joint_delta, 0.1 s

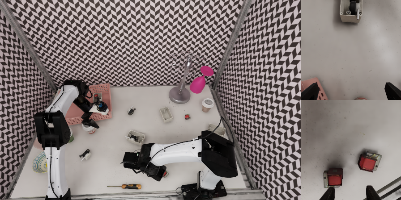R joints 71 92 56 -61 9 110, 102 -94 53, 10 -17 -98, -63 -77 7, 43. L joints -8 134 124 -92 33 111, 392 159 113, -26 -51 -82, -90 43 2, 87. Camera -147 -36 874, 64 -9 -76, -14 -99 0

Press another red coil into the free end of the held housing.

R502498501535505522500 L501536522487519552501
